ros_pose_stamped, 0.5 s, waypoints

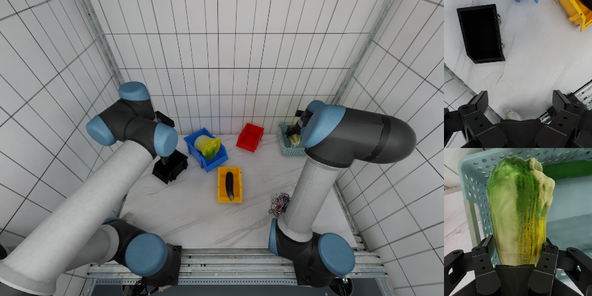R 633 -366 102, 26 2 -96, -22 -97 -8, 56. L 325 314 320, -2 2 -100, -65 -76 0, 85. Camera -133 56 898, 65 0 -76, 0 -100 -1
right_pose: {position: {x: 0.6326, y: -0.3658, z: 0.1016}, orientation: {x: -0.984, y: 0.115, z: -0.130, w: 0.028}}
right_gripper: {position: 0.0556}
left_pose: {position: {x: 0.3251, y: 0.3144, z: 0.3197}, orientation: {x: -0.938, y: 0.346, z: 0.013, w: 0.006}}
left_gripper: {position: 0.0850}

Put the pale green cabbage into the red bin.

right_pose: {position: {x: 0.6219, y: -0.3654, z: 0.1438}, orientation: {x: -0.984, y: 0.115, z: -0.133, w: 0.028}}
right_gripper: {position: 0.0158}
left_pose: {position: {x: 0.3251, y: 0.3144, z: 0.3196}, orientation: {x: -0.938, y: 0.346, z: 0.013, w: 0.006}}
